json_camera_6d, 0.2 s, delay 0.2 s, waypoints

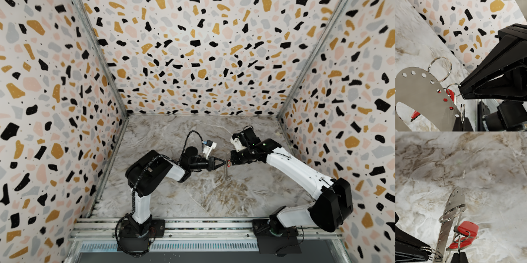R 174 143 821, -34 34 88, 93 -1 37, 2. L 130 156 824, 99 -1 16, 16 -2 -99, 2. Camera 874, 3 -64 -76
{"right": {"position": [0.174, 0.143, 0.821], "rotation": [-0.136, -0.940, 0.312, 0.929, -0.012, 0.369], "gripper": 0.002}, "left": {"position": [0.130, 0.156, 0.824], "rotation": [-0.010, -1.000, 0.015, 0.158, -0.017, -0.987], "gripper": 0.002}}

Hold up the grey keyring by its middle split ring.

{"right": {"position": [0.176, 0.139, 0.813], "rotation": [-0.260, -0.775, 0.577, 0.924, -0.025, 0.383], "gripper": 0.000}, "left": {"position": [0.130, 0.156, 0.824], "rotation": [-0.022, -0.998, 0.053, 0.158, -0.056, -0.986], "gripper": 0.000}}
